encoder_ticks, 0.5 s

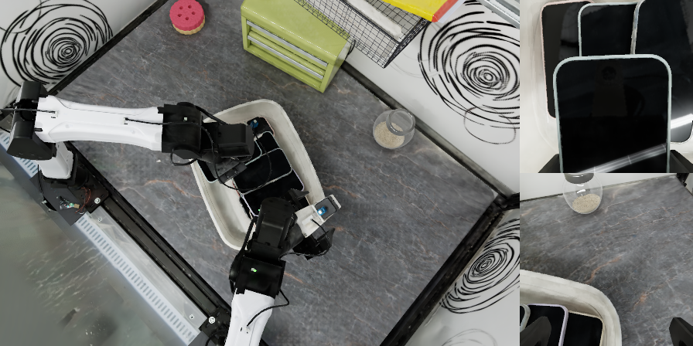R joints 28 71 44 -16 32 29, 341 -226 159, 79 -18 -58, -24 -97 -3, 94. L joints -46 111 95 -62 -8 -30, 307 17 122, 25 -5 -97, -28 -96 -2, 74. Camera 187 -200 902, 18 17 -97, 68 -73 0
2362,2858,2547,1867,2407,2374,94,1527,3308,3130,1344,1955,1712,74

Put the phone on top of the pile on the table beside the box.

2477,3065,2859,1450,2363,2646,94,1597,3104,2944,1375,1952,1728,62
